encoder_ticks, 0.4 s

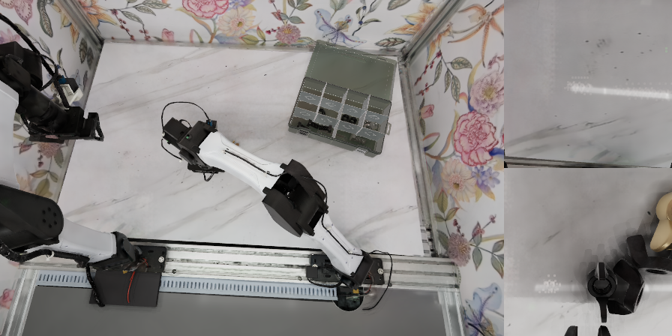R joints 58 138 119 -66 6 57, 277 99 36, 12 1 -99, -1 -100 -2, 14. L joints 19 98 96 -89 0 14, 280 403 198, -1 0 -100, 10 -100 0, 95. Camera 30 -35 792, 31 1 -95, 5 -100 0
2707,3613,3401,1300,2114,2701,14,2269,3161,3146,1031,2047,2205,95

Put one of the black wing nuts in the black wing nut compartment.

2700,3617,3377,1325,2117,2689,14,2269,3161,3146,1031,2047,2205,95
